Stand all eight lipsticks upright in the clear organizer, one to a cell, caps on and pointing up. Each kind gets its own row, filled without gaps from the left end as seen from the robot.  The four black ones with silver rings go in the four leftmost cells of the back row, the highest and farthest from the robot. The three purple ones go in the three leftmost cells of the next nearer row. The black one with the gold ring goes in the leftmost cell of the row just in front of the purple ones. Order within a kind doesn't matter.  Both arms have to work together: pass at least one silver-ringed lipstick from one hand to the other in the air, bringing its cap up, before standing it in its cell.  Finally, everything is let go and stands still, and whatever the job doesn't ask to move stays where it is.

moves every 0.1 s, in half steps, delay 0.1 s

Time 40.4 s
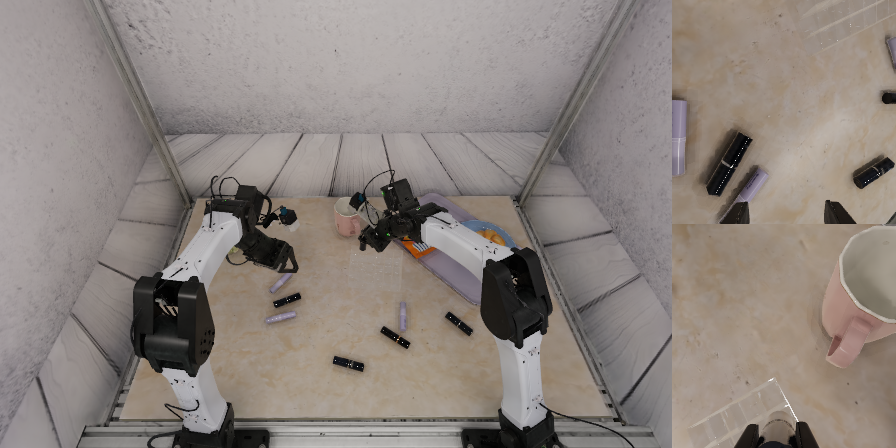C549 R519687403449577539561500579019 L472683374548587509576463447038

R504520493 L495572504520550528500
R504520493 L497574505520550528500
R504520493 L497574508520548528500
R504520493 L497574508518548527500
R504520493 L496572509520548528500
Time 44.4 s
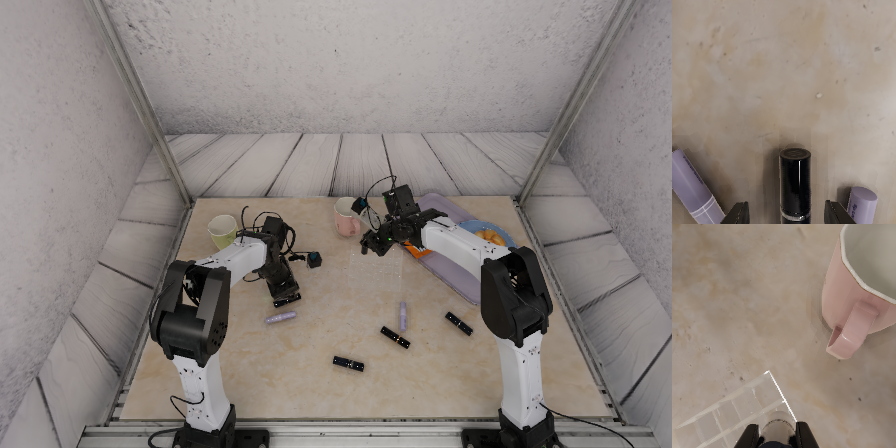C549 R520691403450577539561500579019 L471711374525596511539501408038

R498514503498500499490
R498518503
R499518502
R499512502
R499508502
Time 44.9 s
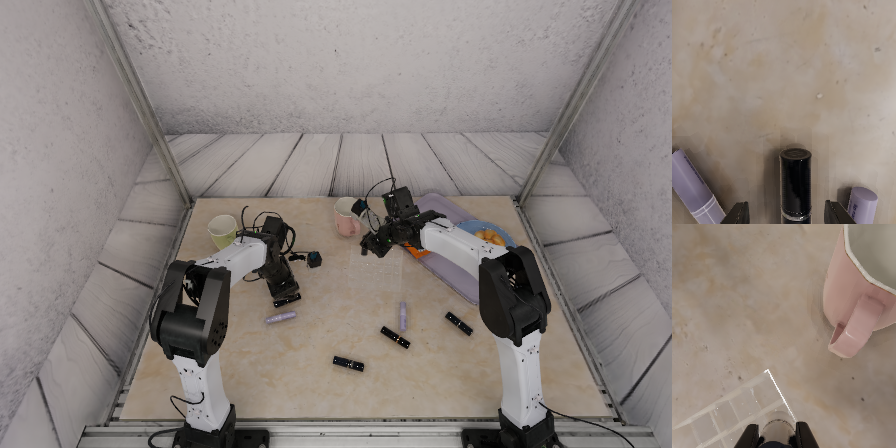C549 R520693403450577539562500579019 L471711375525596511539501408038

R499506502
R499506502
R499506502
R499506502
R499506502
R499504502
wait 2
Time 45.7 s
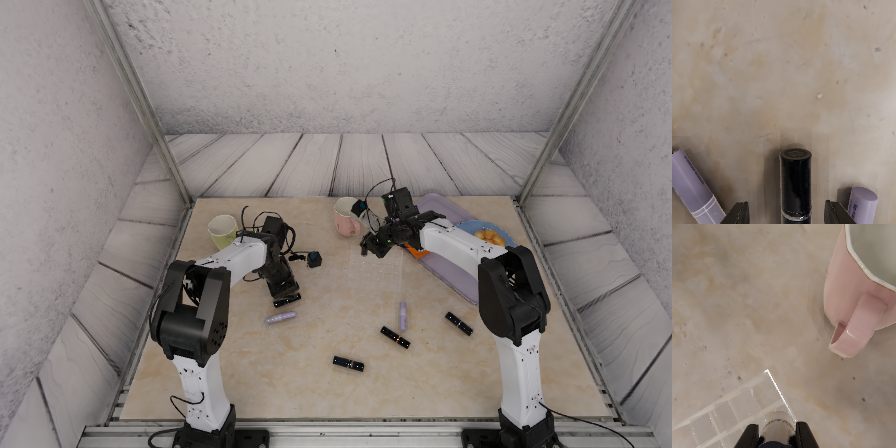C549 R520694403450578538562501579019 L471711375525596511539501408038

hold
hold
R499506502 L503516499
R499512502 L506530499
R489518495498498499490 L508546498
R482526488497496498490 L506558494
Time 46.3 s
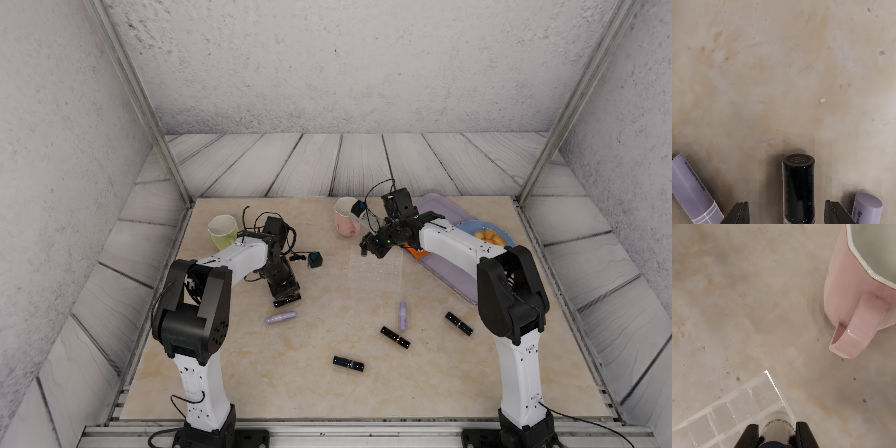C549 R520695404450578538562501579019 L471712375525596512539501408038

R480526487497496498504 L501556491
R486524488 L498550492496498502500
R494514494498500499518 L494542491495498504489
R503508499498502499517 L492540487492498504489
R504494501500502500512 L491532484492498504467
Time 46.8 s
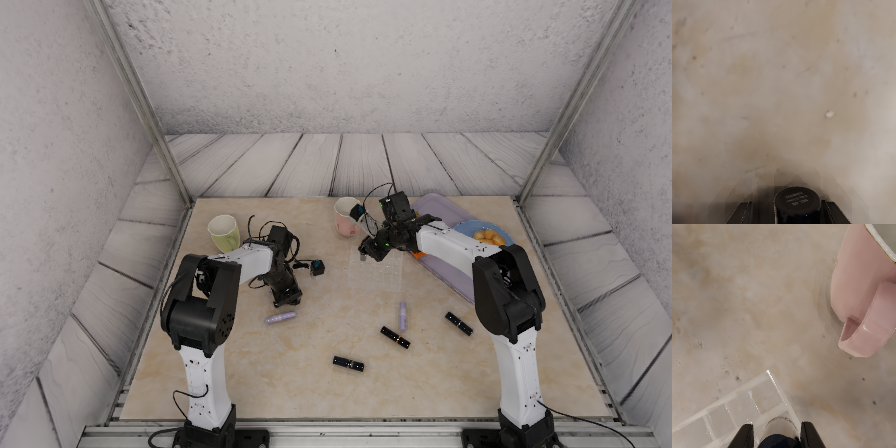C549 R520698404450578537561501579030 L472720375524596511538501408031

R503482499502502501500 L491532482491498503472
R499460497506500502500 L492520483493498503481
R498438496511500505500 L494508487494498501481
R499414494514500507500 L496494492499498502481
R500388493519500511500 L499480497503498499490
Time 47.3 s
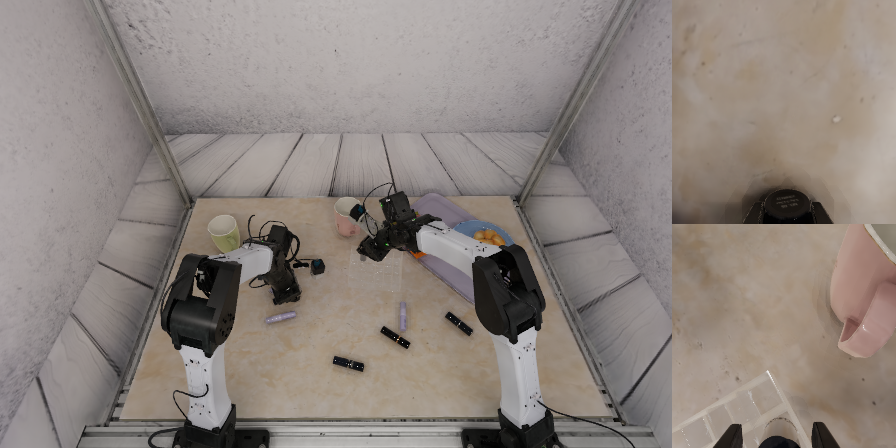C549 R520698404450578538561501579036 L472720376525596512538502408020

R511370476530500505506 L498456499511498498490
R522366457537500498506 L500432500518498495490
R535388439540500493513 L499418497509490494490
R540408436544500491510 L500418493498484492490
R541428431544500491506 L501430488484478492490
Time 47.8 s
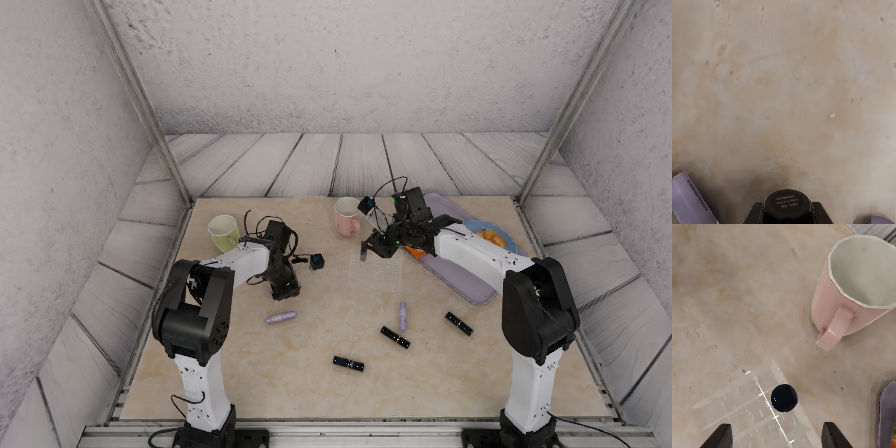C549 R524682397450572548561490578049 L472713377526595517539505408019

R541444434545500489500 L504436486476474489490
R542446437545502489500 L508436481473472487490
R542446437548502489500 L508442477470472487490
R528446461540502493500 L503466473473476490490
R528450461539502495500 L504472472471476490490
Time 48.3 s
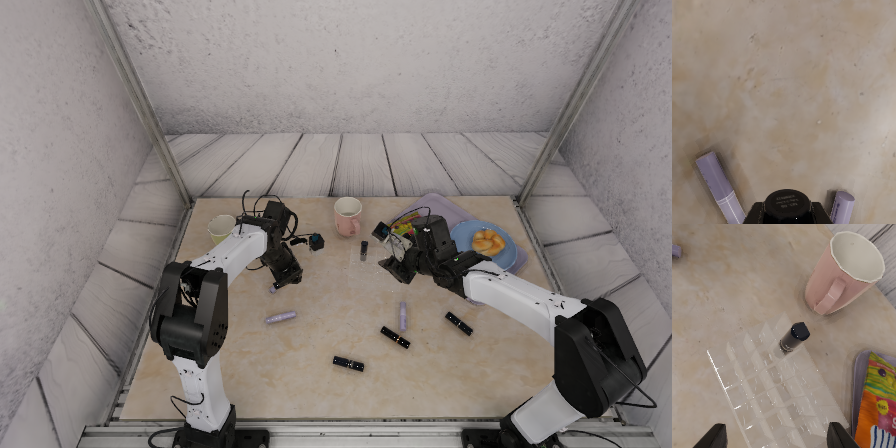C549 R533678381454565561558471576052 L475699378529595513549496413019

R532458456542502494500 L505472470468474491490
R541470434542502492500 L511460476466472490490
R529462452535502494500 L509468479475478491490
R529454457538504497500 L517464475471474490490
R531460453541504496500 L524462468464472488490
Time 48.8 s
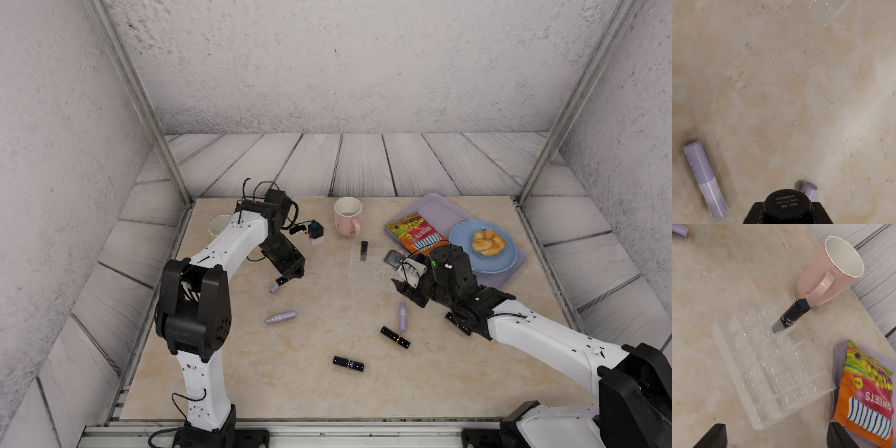C549 R539677369456555571556455570052 L477692377533594504558484420019

R532476449533504493500 L524462475468474491490
R532470449535504494500 L534458470464470488490
R530464451538504494500 L544456462458466487490
R534472441538504494500 L557454461455462485490
R534472438536506493500 L565454459452460485490
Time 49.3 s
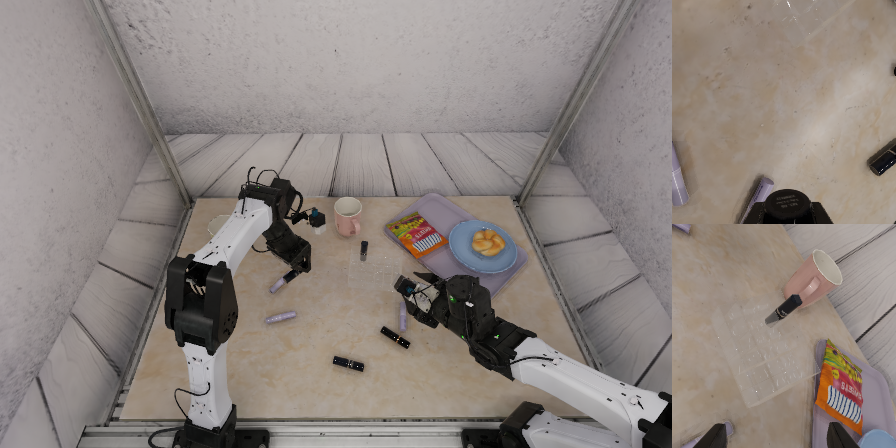C549 R544676357457545578552441562052 L483684375538592496568469434019

R526468450532508495500 L569460457451458484490
R518468459528508494500 L571464458448458485490
R515470467524510497500 L573470459448458485490
R514474468521510494500 L575472463448456485490
R512478479515510496500 L576476464448456485490
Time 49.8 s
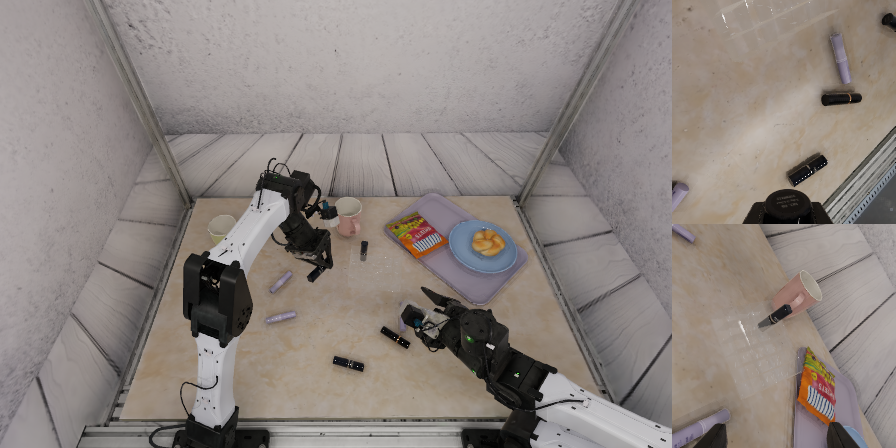C549 R545673346456532584549430552052 L497677371549586484575449458019

R508482491511510498500 L578476465451456484490
R505488503507510497500 L579478471451456484490
R497488508506510499500 L581480475452456482490
R494482508506508502500 L584484479453458483490
R493474510507506504500 L583490480453458483490
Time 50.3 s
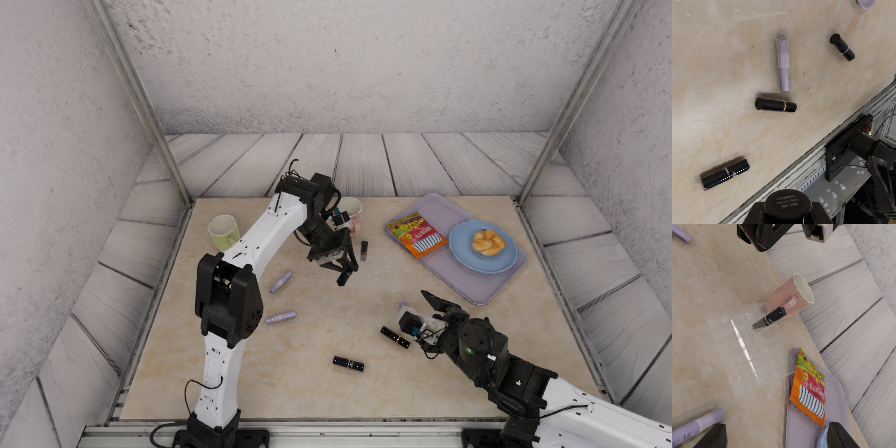C549 R544672344459531586547427549052 L512673366560576477576436490019

R497462508509506508500 L559496487463468487490
R498454506512506511500 L551496488464470488490
R498452506511506512500 L546488492470472487490
R498458506511504509500 L546488492472474488490
R498460506509504508500 L537484491478480490490
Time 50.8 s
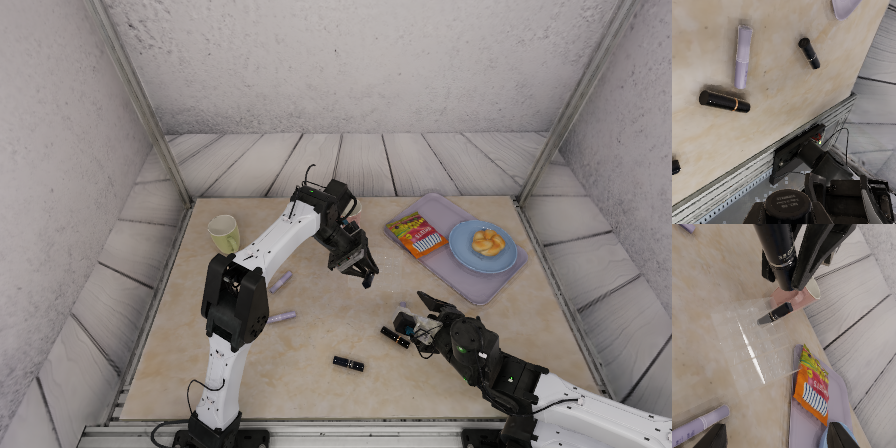C549 R543674345460533586546426549052 L523674363569568473572433517019

R498460506509504508500 L534476489483484489490
R499460504509504508500 L527478489487486491490
R499462504509504508500 L521478490487486491490
R499464504509504508500 L519472489491488492490
R499464504509504508500 L518468491491490492490
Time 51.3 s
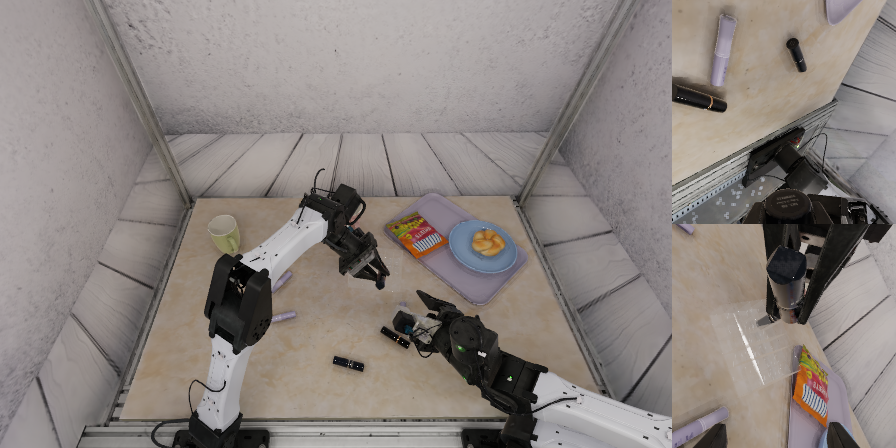C549 R543674345460533586546426549052 L529675362572564473569434529019

R499462504509504508500 L518464488492490490490
R501462503509504508500 L516462487494492491490
R501462503509504508500 L509466489496494492490
R501462503509504508500 L504466491498496492490
R502462504509504508500 L501468491500496493490
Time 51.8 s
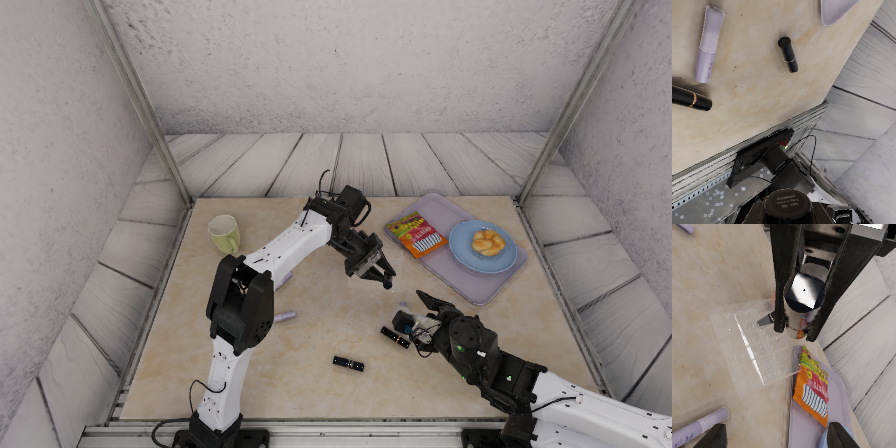C549 R543674346460533586546426549052 L533675362574562474567434535019

R502462504509504508500 L498468492500498493490
R501466503509504508500 L497468491500498493490
R502472501507504507500 L498468489500498493490
R502472501507502507500 L498468489500498493490
R502474501506502506500 L497470491500498493490
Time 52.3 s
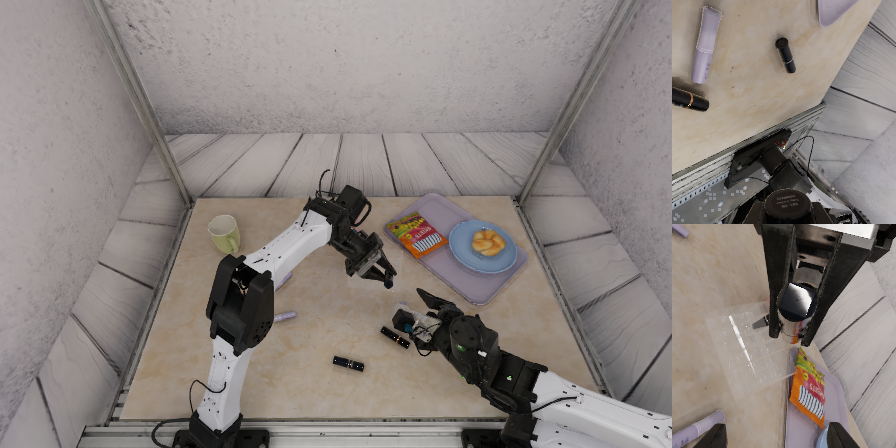C549 R543672346461531586547426548052 L533675362575561474566434536019

R502474501506502506500 L496470488500500493490
R502474501506502506500 L496470488500500493490
R502474501506502506500 L496470488
R502476501506502506500 L495470489
R502478501506502506500 L495470489
R502486501 L495470489
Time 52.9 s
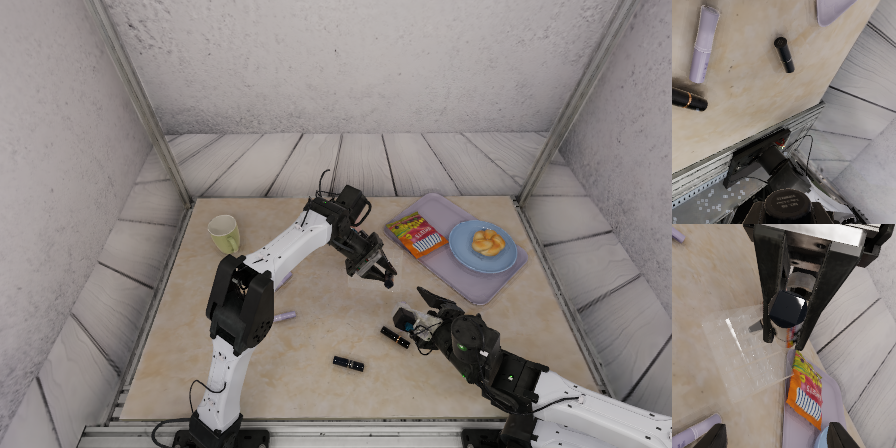C549 R543670346460530587548426547052 L533675362575561474566434536019

R502492501 L495470489
R502492501 L495470489
R502492501 L495474489
R503494499 L497482493
R503494499 L499494497
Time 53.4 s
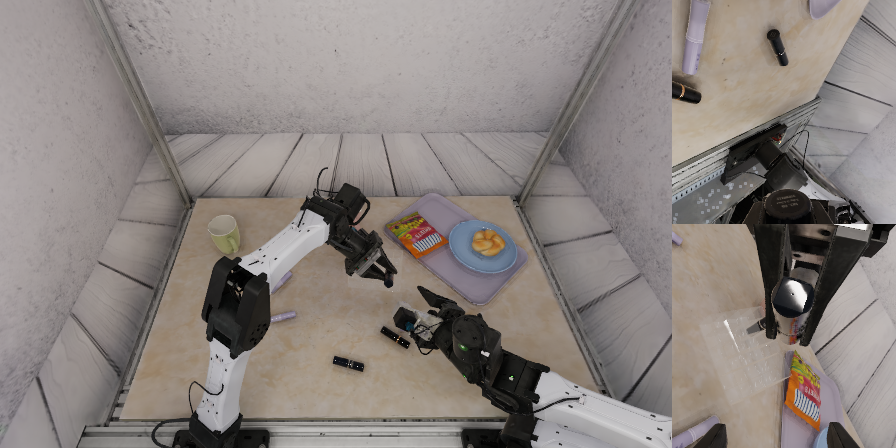C549 R543670346460529587549426547052 L533671361576559474565432535019

R503494499
R502494501 L500506500
R502496501 L499506502
R502496501 L499504502
R502496501 L501502503
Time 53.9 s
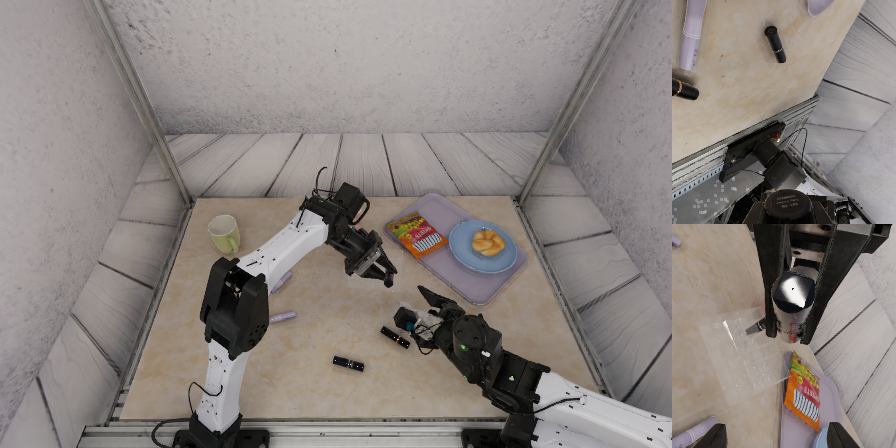C549 R543670346460528587549426546052 L533671360577559474564432535019

hold
R482484509503502499500 L499494502502498501490
R463472516506502499500 L498484503
R448466523 L498484503
R449472526 L498484503
R461482522 L499486504
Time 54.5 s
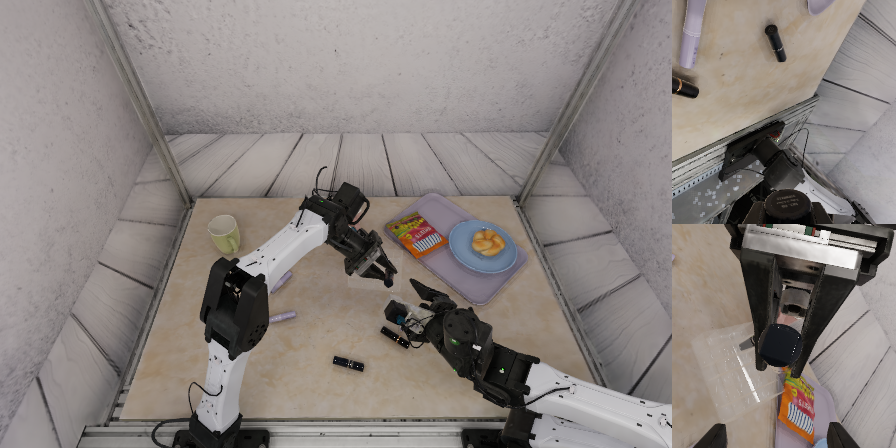C549 R537666348460527588549425545052 L532670360576559474564432536019

R473480516 L499488504
R475482512 L499492504
R478490512 L501496503
R479496510 L501496503
R480498508 L499496502
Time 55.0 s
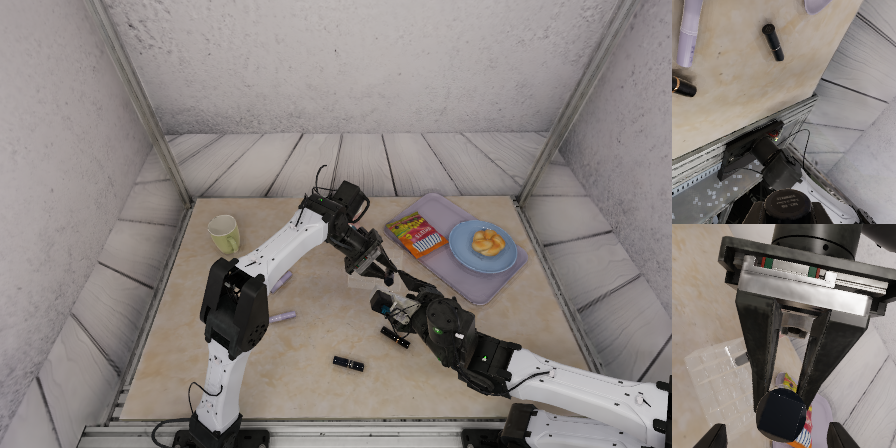C549 R532663352461526588549425544052 L533669360577559474564432536019

R480496508 L498496503
R481498507502500501492 L498496503
R483498508502500501492 L499496504
R488500504500500500479 L501496503
R492500502500500500484 L501496503
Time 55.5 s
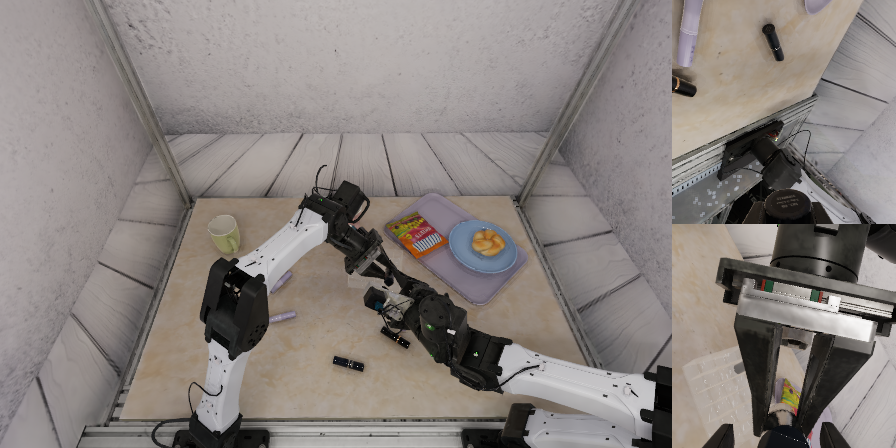C549 R529662353461526589549425543041 L533669360577559474564432536019

R494498501500500500491 L499496504
R494502501 L498496503
R496502499 L499496504
R496502499 L499496504
R497504501499500497472 L499496504
R498504499499500497472 L499496504
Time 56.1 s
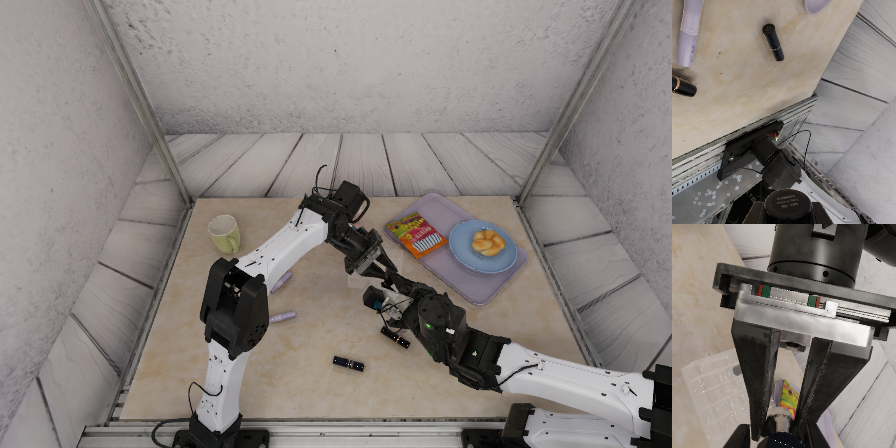C549 R529662353461525589550425543024 L532669360577559474564432536019

R497506498498498499481 L501496503
R497506498498498499481 L501496503
R497506498499498497481 L501496503
R497506498 L499496504
R497506498 L499496504
R497506498 L499496504
R497506498 L501496503
R497506498 L501496503
R497506498
R497508498
R497508498
R497508498
R497508498
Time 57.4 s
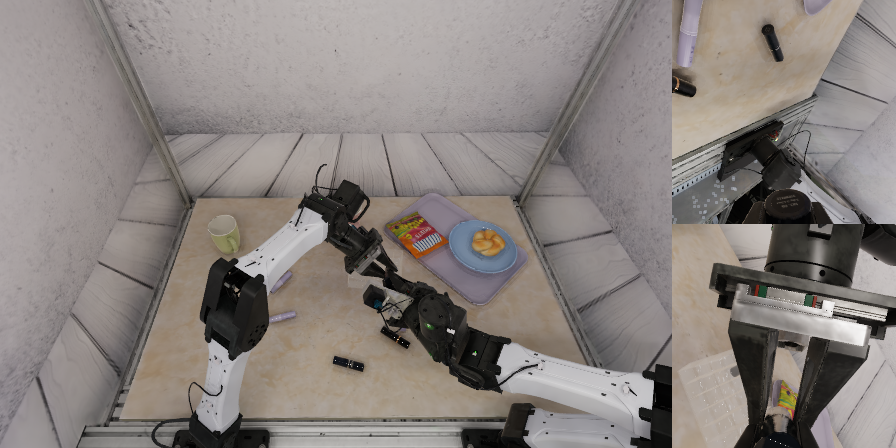C549 R529661354462524589551425542019 L532669360577559475564432535019

R497510498
R498510499
R498510499
R498510499
R497510498
R497510498
R498510499
R498510499
R497510498
R497510498
R498510499
R498510499
R497510498
R497510498
R498510499 L499490502504500498520
R497510498 L499480504506500499520
R497510498 L501482503506500499517
R498508499 L498488499
R498510499 L479486498
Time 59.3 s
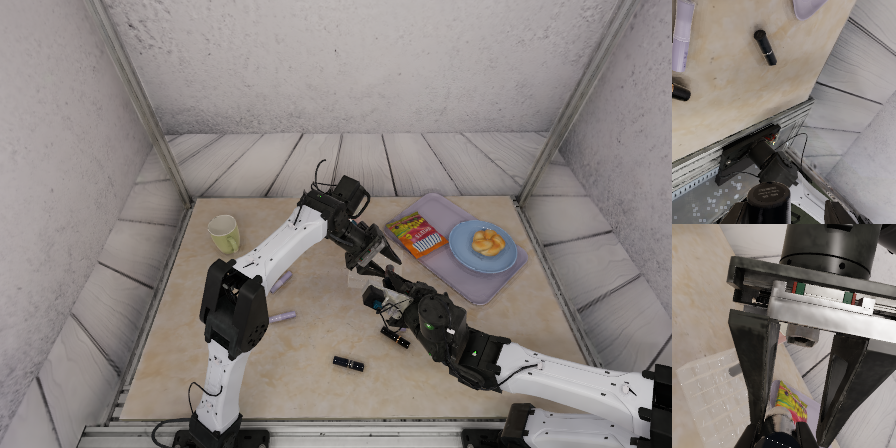C549 R529661354462524589550424542019 L533666362577560477564431534038

R498510499 L462472503
R498510499 L441466506511510502500
R498510499 L426468506522522503500
R496506517482496502490 L418492493527532506500
R494500534468494505490 L413516483531538511500
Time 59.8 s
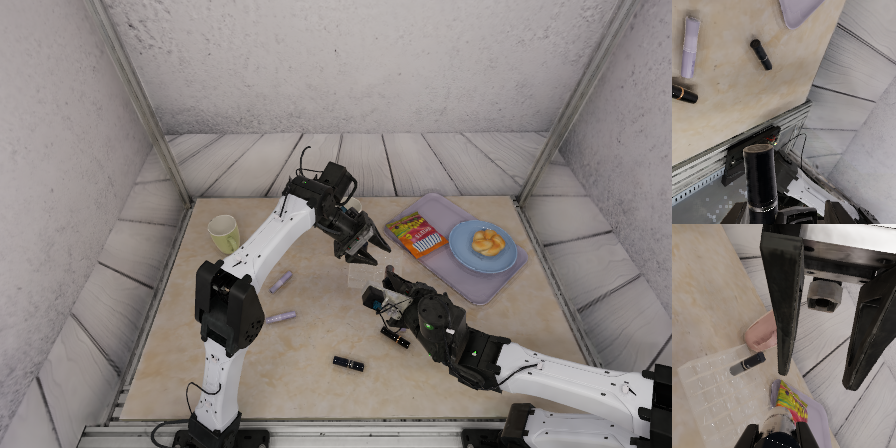C549 R528662353461525589548424543019 L525658365577561482563427526038

R494494549458494508490 L412540477531540515500
R495496552452492511490 L412542477533542515500
R490514544446488510490 L411542475536544512500
R489526538441486506490 L413544476537544513500
R488530536440486508490 L416550475538544511500
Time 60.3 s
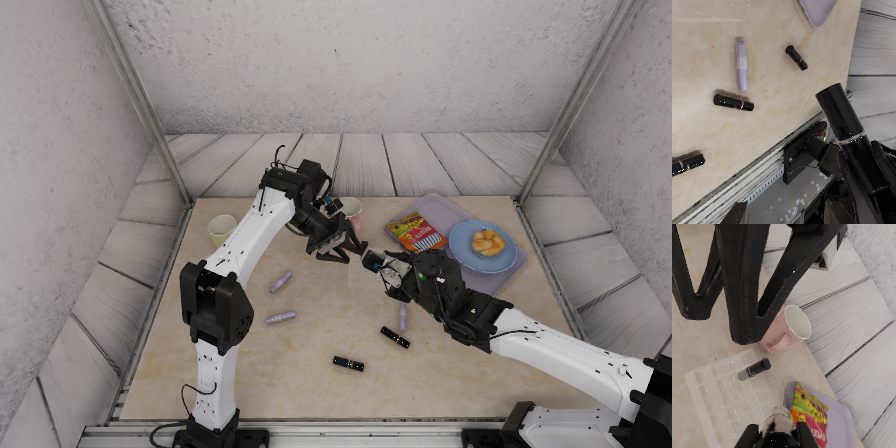C549 R527657365458542581550437559019 L510661366570569483570429497038

R490528534440486508490 L419552477538546511500
R491530532438486510490 L422556480538546511500
R489530531438488510490 L423556485541546510500
R491530528438488510490 L425560486541546510500
R492532526437488508490 L428562488542546509500
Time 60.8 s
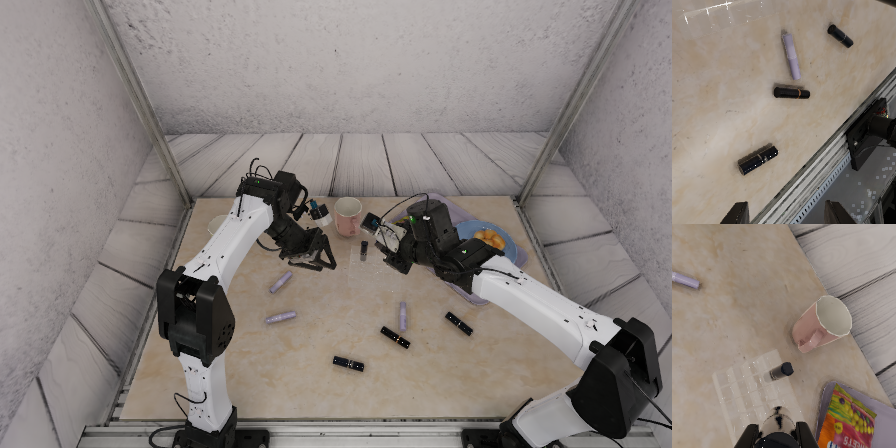C549 R525658378451562561548461578019 L495668363562578487570438465038

R493532524437488508490 L433564489542546509500
R494536523437490508490 L436566491542546509500
R496546528445492507490 L441568492541544508500
R496554536455494506490 L444568494541544508500
R497548522466496504490 L460554495530536505500
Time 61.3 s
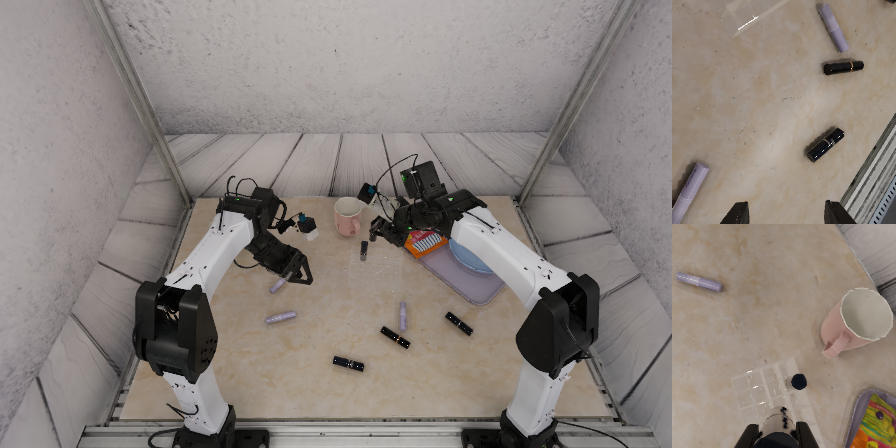C549 R523661390446574539545487588019 L482677362555583495563454437038

R499552523476496503490 L462558496532536507500
R497554529483496503490 L460564495534538506500
R506554530486500503490 L456578490536540507500
R516558527486504500490 L457580493538542508500
R518548517488504499490 L463582497542544509500
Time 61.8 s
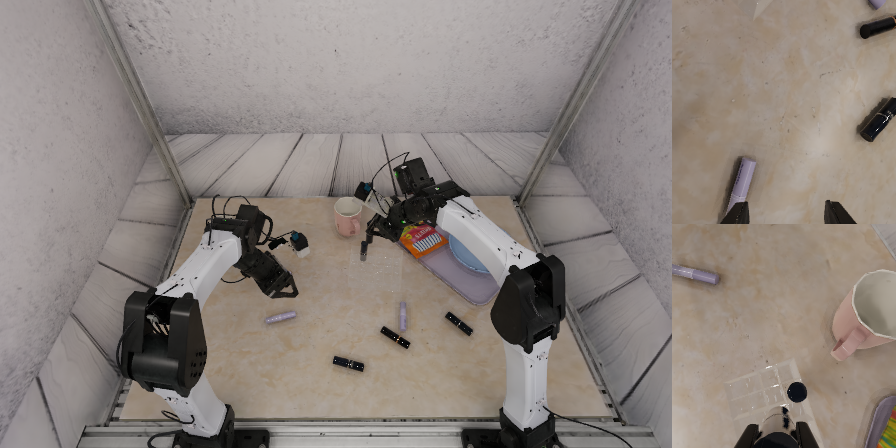C549 R523671397446578530545497589019 L473688361551586503551472419038

R516536513492502502490 L468582501542544509500
R509526508493502503490 L478562500532534507500
R508526506493500503490 L484556502527530506500
R508530503493500503490 L490552501524528504500
R509532501492500502490 L490556493519524503500
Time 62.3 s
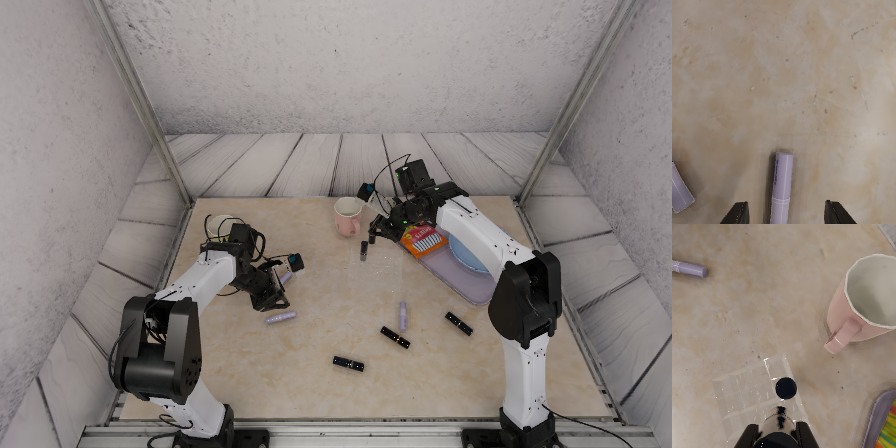C549 R524674399446579530546497589019 L469699362549587512536493407038

R507532500492500502490 L489550491513520502500
R507526500492500502490 L494544491508516503500
R506526499492500502490 L498538492503512502500
R507526497492500502490 L502540487497510501500
R507526497492500502490 L502546482494508501500
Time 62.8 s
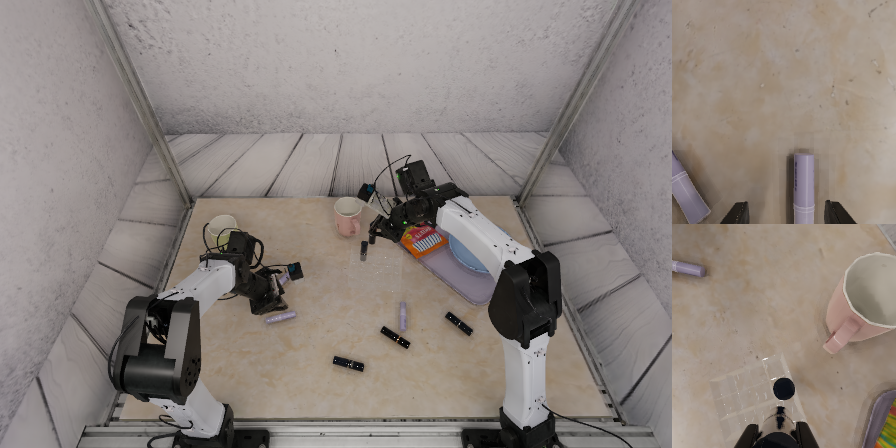C549 R524675399446579531546497589019 L467703364548586518529504404038

R507526497492500502490 L503550478490508501500
R507526497492500502490 L503556473488508499500
R507524497492500502490 L502552475487506501500
R507524497492500502490 L502548472487506501500
R507524497492500502490 L502540472487506501500
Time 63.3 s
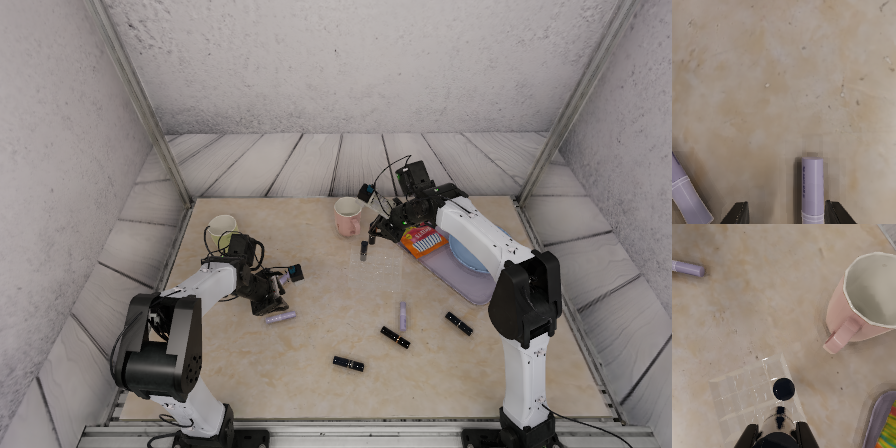C549 R524675399446579531546497589019 L467706365548585520529506404038

R507524497492500502490 L502538472487506501500
R507524497492500502490 L501540469486506500500
R507524497492500502490 L501540469486506500500
R507522497493500500490 L502540468486506500500
R504516498 L500540467486506500500
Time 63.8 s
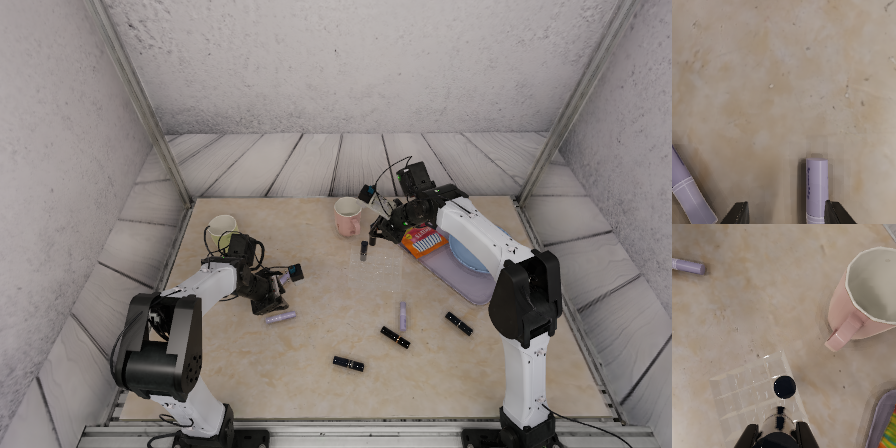C549 R525676399446579529547499589019 L467706365548585521529507405038

R501508498 L500540467486506500500
R499502497 L502538468486506500500
L501536469486506500500
L501536469486506500500
L501536469486506500500
L501536469486506500500
L501536469486506500500
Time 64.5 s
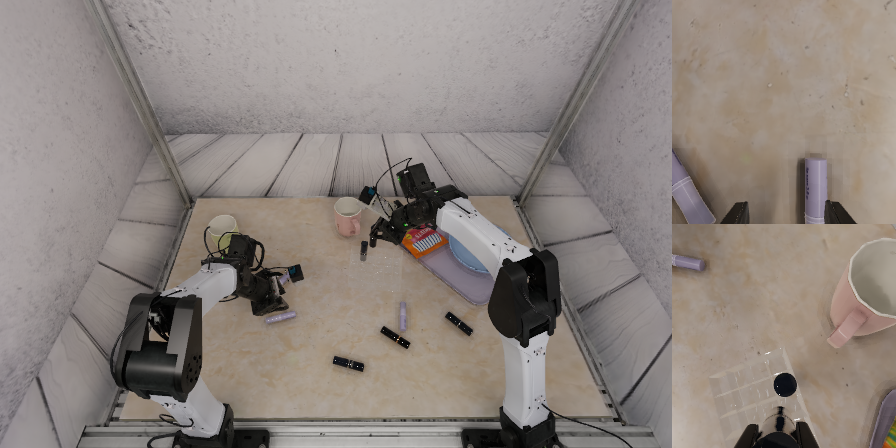C549 R525678399446579528547500588019 L467706365548585520529507405038

L502532472486506500500
L502520479491506499500
L503508488
L504502491
L504502493
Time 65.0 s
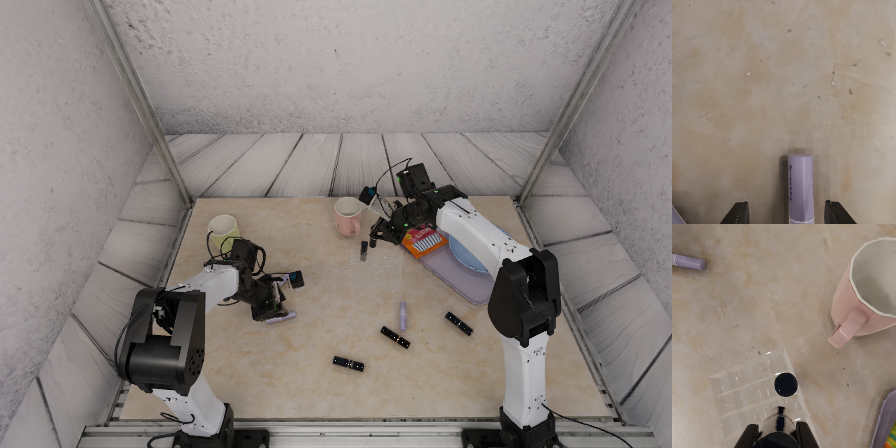C549 R525678399446579528546500589019 L467710362548586515527502404038

L504500493
L504500493
L504500493
L503500495
L503500495
L503500495
R503504502 L503500495
R507508504 L503500495
R510512507500502500490 L503500495
R512516508 L505500496
R507520507 L505498496
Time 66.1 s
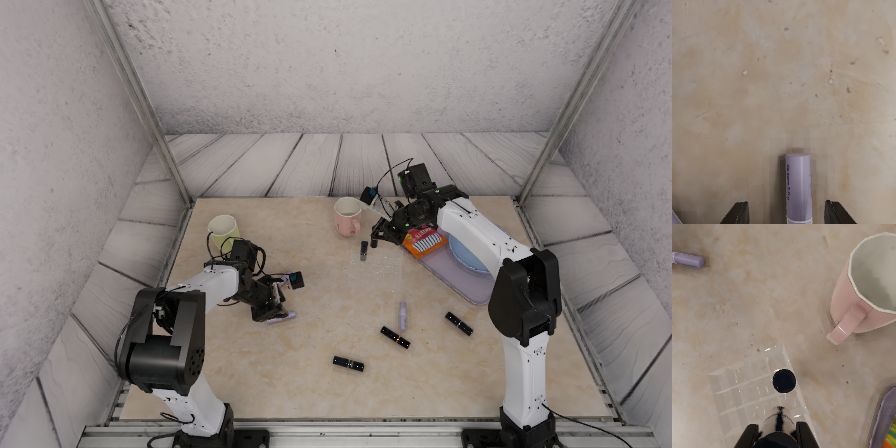C549 R526678399446580528547501588019 L467711362548586515526502404038

R502522508502502501490 L504498498
R497522508 L504498498
R496520509506500502490 L502498497
R496518509506500502490
R495516511506500502490
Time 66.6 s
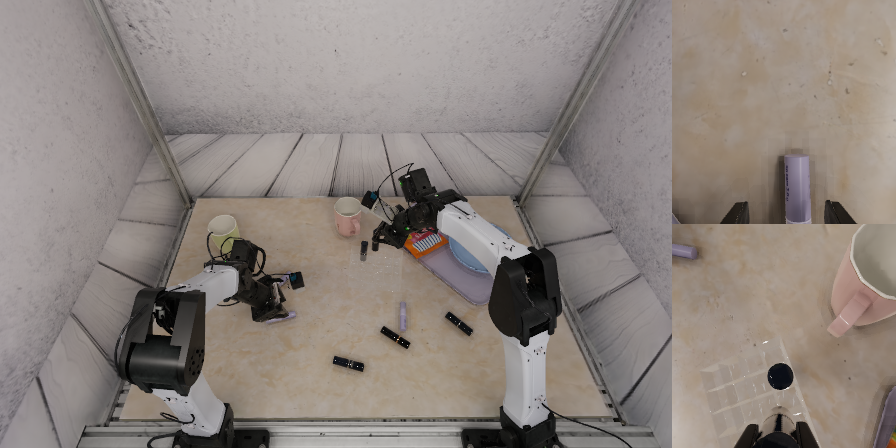C549 R527683400447580528547501588019 L467711362548586515526502403038

R495514511508500503490 L504500498
R495514511508500503490 L504500498
R496518507506500502490
R496514509506500502490
R496514509508500503490
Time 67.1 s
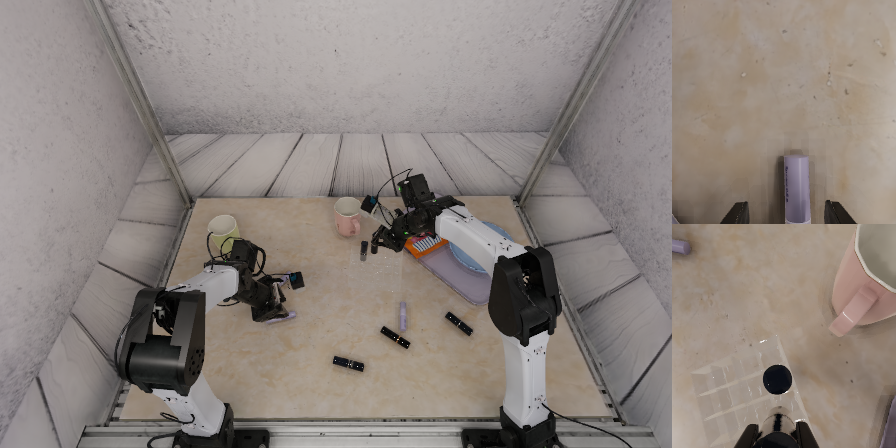C549 R527686400446579529547500588019 L467711362549586515526502403038

R494514508508500503490
R496510507
R496500507
R496494507
R497496505
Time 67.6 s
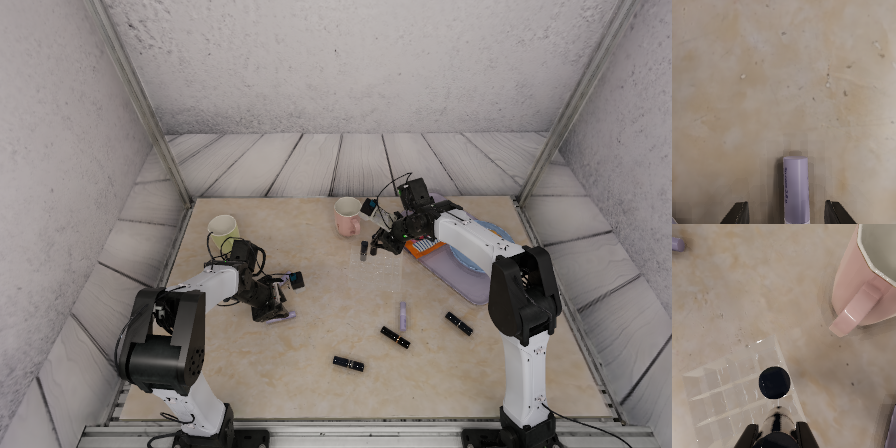C549 R527689401446579530547499588019 L468711362549586515526502403038

R498498503
hold
hold
hold
hold
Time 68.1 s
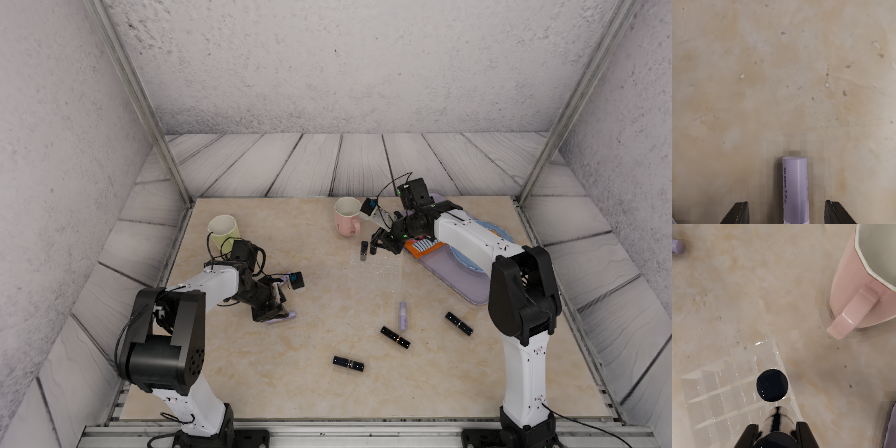C549 R527689401446578530547499588019 L468711362549586515526502403038

R499494502
R499494502
R499494502
R500494500
R500494500
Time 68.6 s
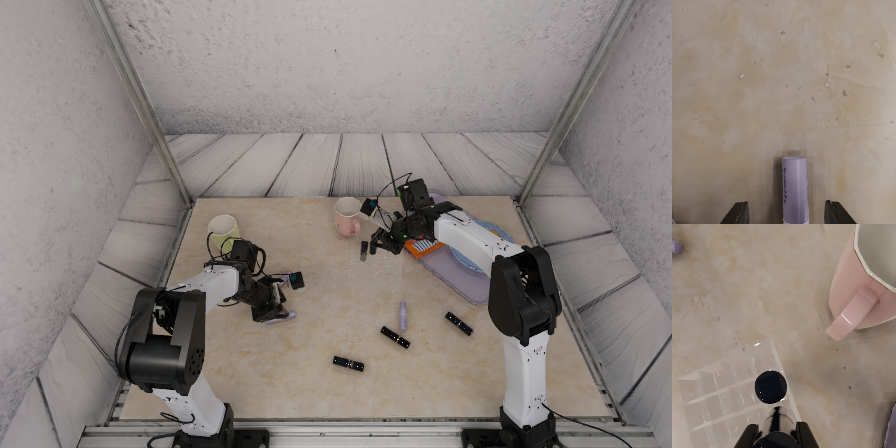C549 R526689401445578531547498588019 L468711362549586515526502403038

R498494499
R498496499
R500496500
R500496500
R500496500
R498496499
R500496500
R500496500
R498496499
R498496499
R500496500
R500500500
R499504502
R499504504502502501490
R501504506
R501504506
R501502506
R502508504
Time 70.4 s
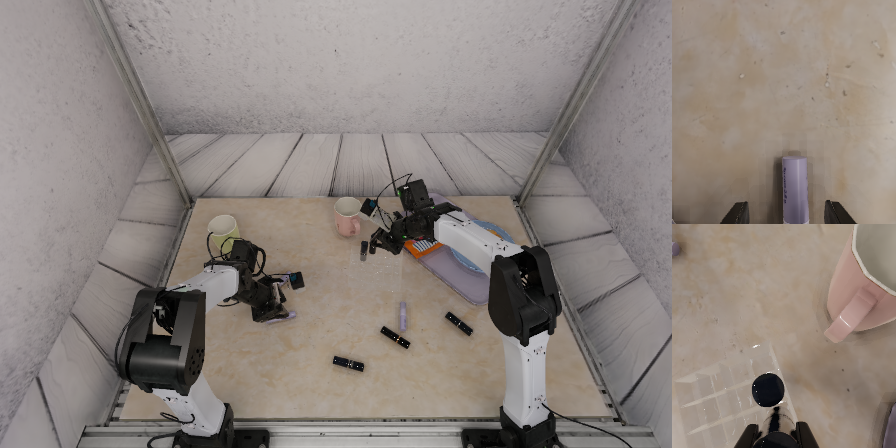C549 R526689402445577532547497588019 L468711362549586515526502403038

R501516503
R501522503
R501524503496502499490
R501518503
R501514503
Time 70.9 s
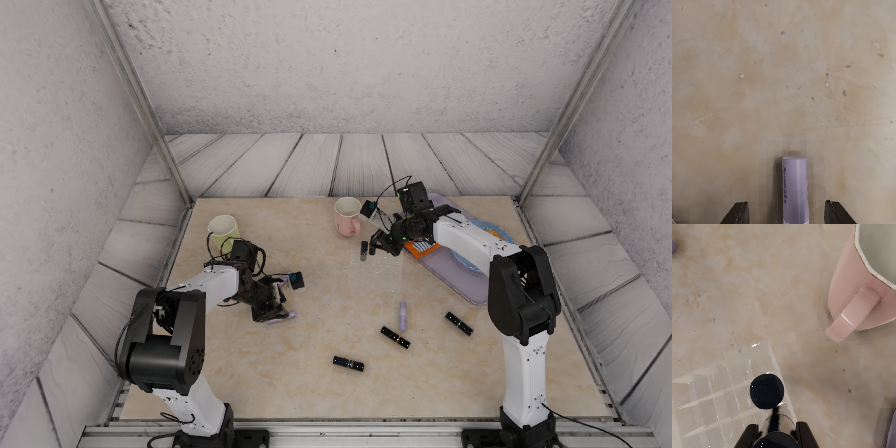C549 R526691402445577532547497588019 L468711362549586515526502403038

R501508503
R501504503
R501506503
R501506503
R501504503
R501506503
R501506503
R501506503
R501506503
R501506503
R502504501
hold
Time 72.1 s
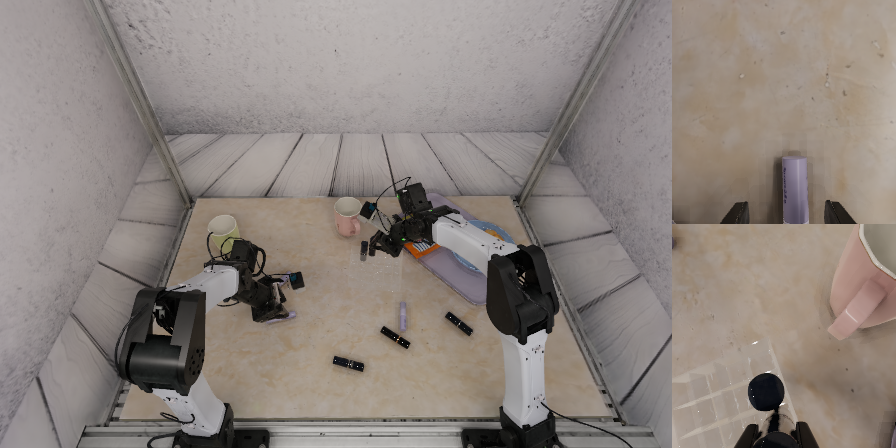C549 R526693402445578531547498588019 L468711362549586515526502403038

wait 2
R501508503 L507514497
R501514503 L514530497501500503500
R498524503496502499490 L516544498
R497530501494502498490 L514548507
R489532495494500498504 L506540513503496502500
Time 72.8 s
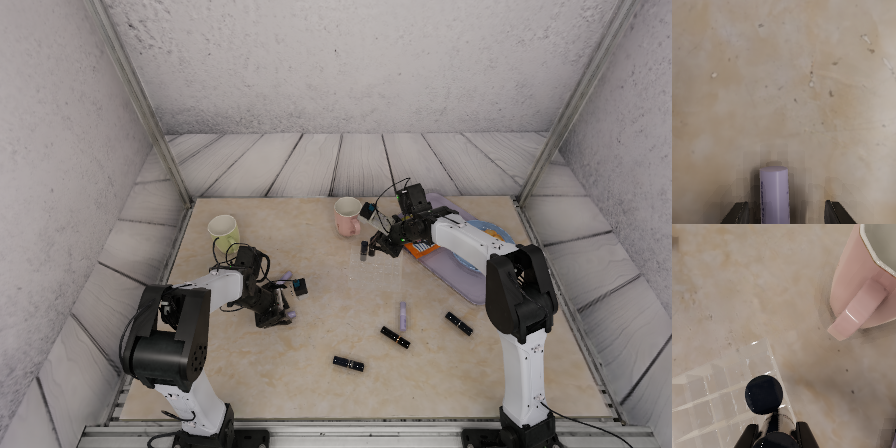C549 R526694402445578531547498588019 L470716359549586511524498403038

R482524491494498498500 L499532516504496505500
R491514496496500499518 L490526515501496506485
R502508501497504501517 L484530509497494508485
R502492501499504502512 L483528503494494508469
R501480503503504502500 L486528496492496509476
